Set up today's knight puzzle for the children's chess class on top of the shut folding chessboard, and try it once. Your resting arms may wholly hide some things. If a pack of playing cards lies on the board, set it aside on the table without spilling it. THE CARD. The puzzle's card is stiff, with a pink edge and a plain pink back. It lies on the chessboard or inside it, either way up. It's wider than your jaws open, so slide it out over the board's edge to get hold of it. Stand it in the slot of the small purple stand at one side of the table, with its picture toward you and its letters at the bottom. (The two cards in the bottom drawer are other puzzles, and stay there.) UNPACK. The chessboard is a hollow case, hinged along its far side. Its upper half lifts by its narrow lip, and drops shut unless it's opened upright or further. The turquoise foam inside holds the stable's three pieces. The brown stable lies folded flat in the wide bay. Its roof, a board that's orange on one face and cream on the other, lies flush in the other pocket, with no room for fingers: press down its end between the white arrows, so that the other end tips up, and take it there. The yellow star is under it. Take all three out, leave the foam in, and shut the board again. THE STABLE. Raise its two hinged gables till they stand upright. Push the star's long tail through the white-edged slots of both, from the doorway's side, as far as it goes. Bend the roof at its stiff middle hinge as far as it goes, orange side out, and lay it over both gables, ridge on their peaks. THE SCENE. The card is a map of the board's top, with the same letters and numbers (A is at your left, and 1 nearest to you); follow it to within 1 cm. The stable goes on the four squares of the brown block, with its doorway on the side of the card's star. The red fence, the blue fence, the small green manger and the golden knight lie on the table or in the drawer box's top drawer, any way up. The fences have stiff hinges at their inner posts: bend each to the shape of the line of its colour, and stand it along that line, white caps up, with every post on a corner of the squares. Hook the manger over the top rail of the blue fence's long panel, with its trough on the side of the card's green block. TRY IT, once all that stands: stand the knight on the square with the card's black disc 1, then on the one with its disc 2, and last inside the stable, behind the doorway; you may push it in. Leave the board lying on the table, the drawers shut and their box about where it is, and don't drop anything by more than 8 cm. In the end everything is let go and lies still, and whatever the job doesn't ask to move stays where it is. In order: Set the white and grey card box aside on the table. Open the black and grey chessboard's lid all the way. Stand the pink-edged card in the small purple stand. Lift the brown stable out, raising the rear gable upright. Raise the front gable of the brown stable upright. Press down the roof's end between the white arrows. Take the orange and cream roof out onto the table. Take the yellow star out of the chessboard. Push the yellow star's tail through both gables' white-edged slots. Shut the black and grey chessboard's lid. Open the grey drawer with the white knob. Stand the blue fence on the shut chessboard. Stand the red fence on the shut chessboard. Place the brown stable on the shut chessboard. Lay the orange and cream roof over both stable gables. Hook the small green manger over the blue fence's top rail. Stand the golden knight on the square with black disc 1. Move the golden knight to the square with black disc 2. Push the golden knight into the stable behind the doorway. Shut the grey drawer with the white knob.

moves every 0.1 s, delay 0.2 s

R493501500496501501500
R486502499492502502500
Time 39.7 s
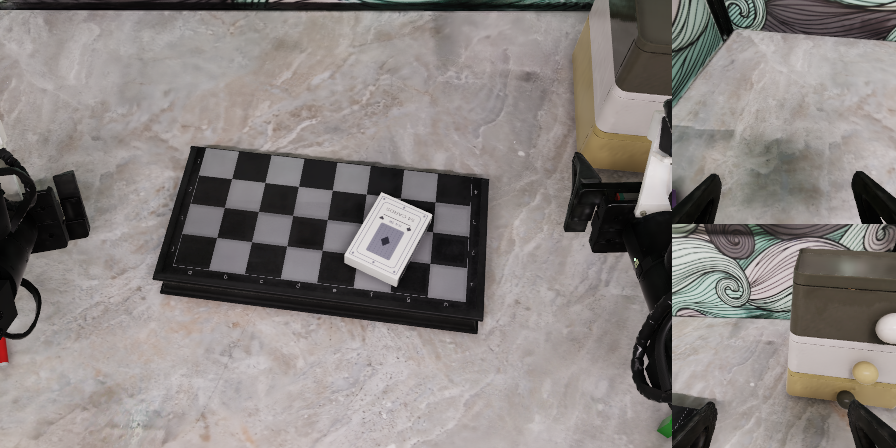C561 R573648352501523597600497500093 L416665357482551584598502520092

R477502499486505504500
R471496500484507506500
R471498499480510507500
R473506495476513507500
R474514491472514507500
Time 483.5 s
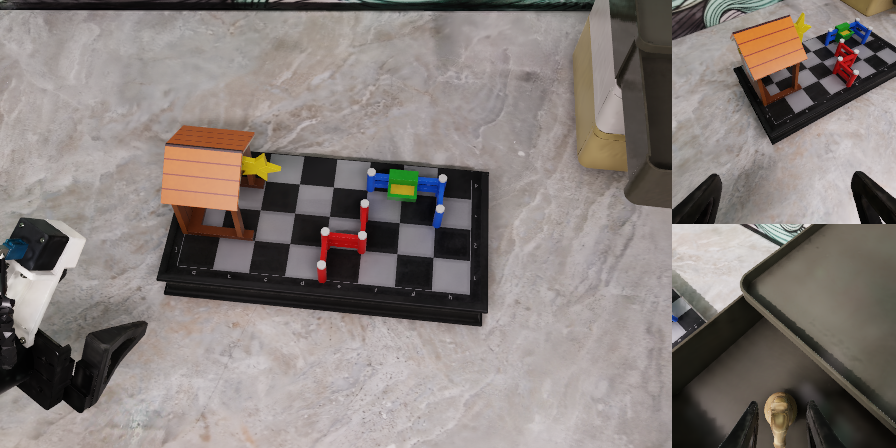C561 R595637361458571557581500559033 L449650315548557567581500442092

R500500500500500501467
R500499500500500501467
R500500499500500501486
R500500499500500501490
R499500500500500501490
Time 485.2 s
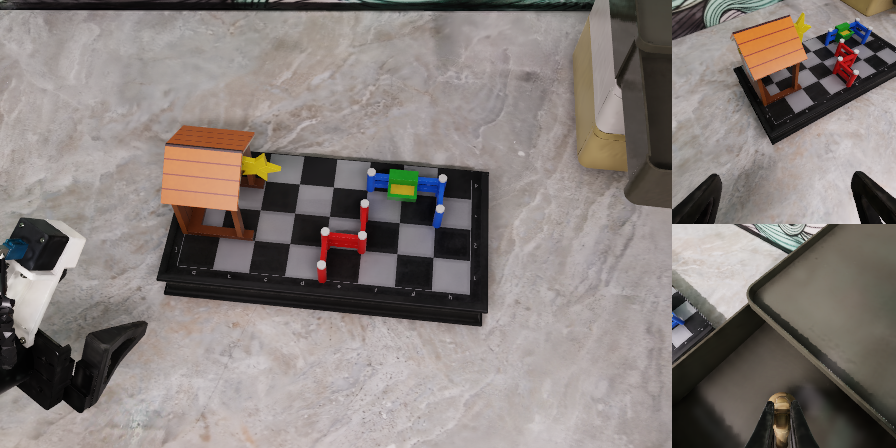C561 R595632361457571556581501559011 L449650315548557567581500442092

R500475490
R499484491
R500488493
R501489495
R502490497
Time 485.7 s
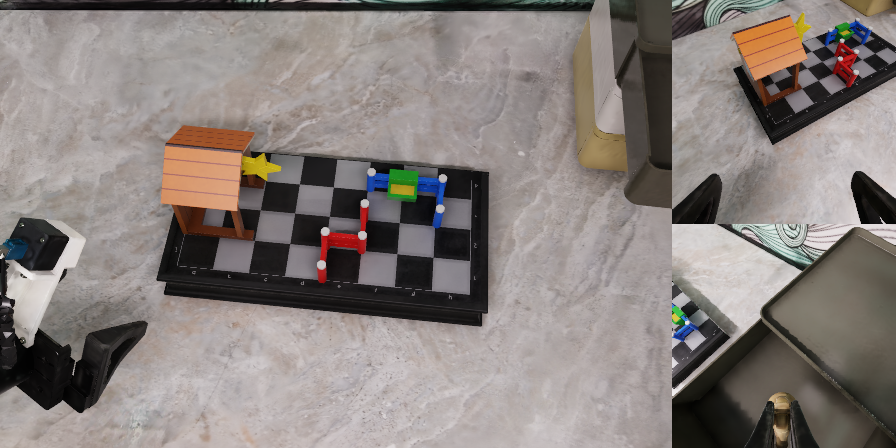C561 R595624359457571556581503559011 L449650315548557567581500442092

R502490498502499498490
R502490499503499498490
R502490499503499498490
R502491499503500498490
R501493499
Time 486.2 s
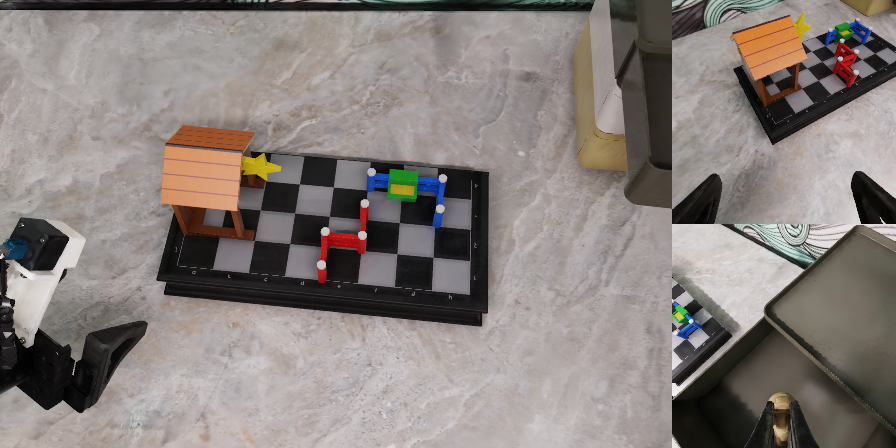C561 R595624358457571555580503559011 L449650315548557567581500442092

R500496500
hold
hold
hold
hold
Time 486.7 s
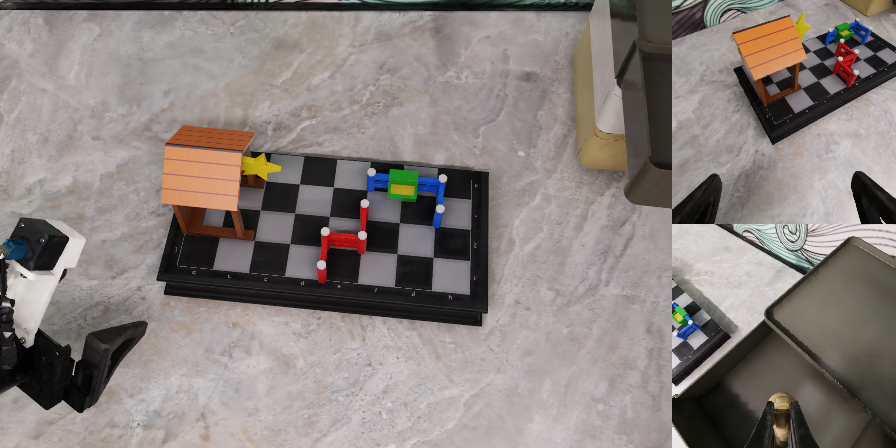C561 R595621358458570557580500559011 L449650315548557567581500442092

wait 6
R498496499
R495490498
R489476495499499500490
R485464491
R461470486498492501490
R441486481495486502490
R425507477493482502490
R421516476494480501490
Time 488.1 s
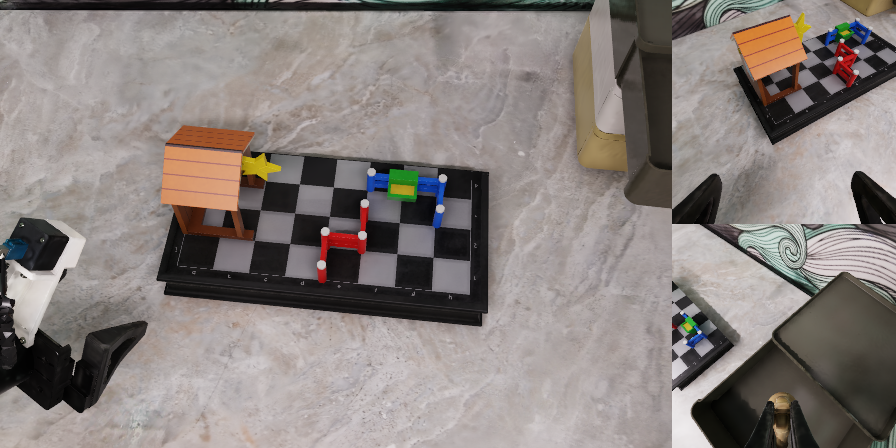C561 R587610357455569557576496565011 L449650315548557567581500442092

R425525475496480501490
R429527481498481500490
R433530485500482500490
R433532488501482500490
R435535489502483500490
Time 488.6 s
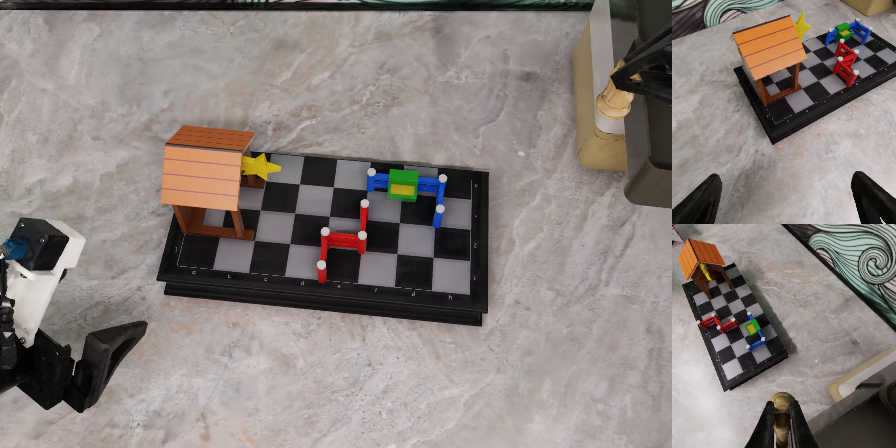C561 R554618349440571537554502584011 L449650315548557567581500442092

R436536491502483500490
R438538492503484500490
R440542493503485500490
R449548496501488499490
R457551498500490499490
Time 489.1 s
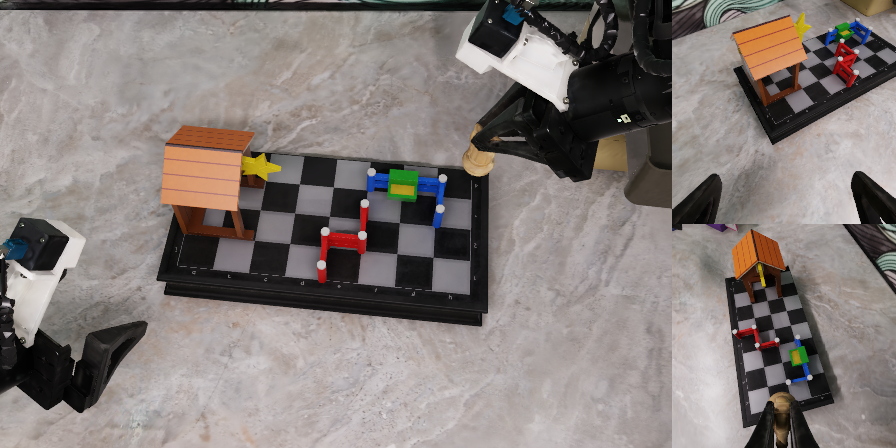C561 R527631343431570521529500596011 L449650315548557567581500442092

R471545502500494499490
R481538503500496499490
R489529504
R493524502
R496519500
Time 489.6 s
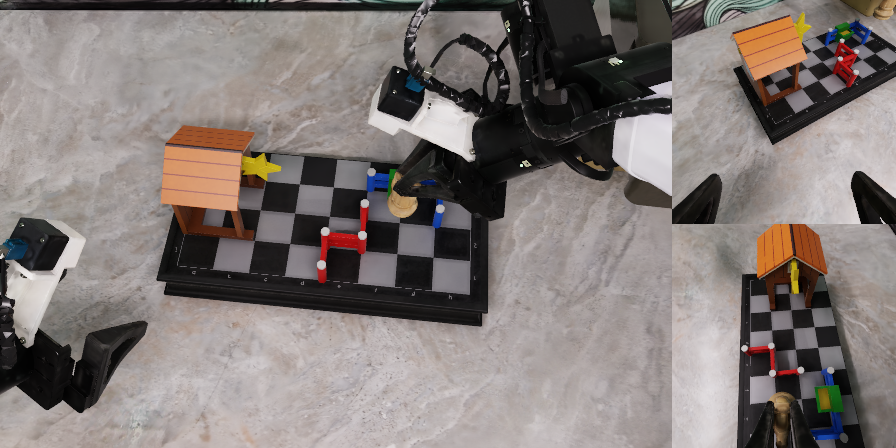C561 R515645342429569513518500598011 L449650315548557567581500442092

R498516499
R499515499498500498490
R499515497497500497490
R500516497497501497490
R500516497496501497490
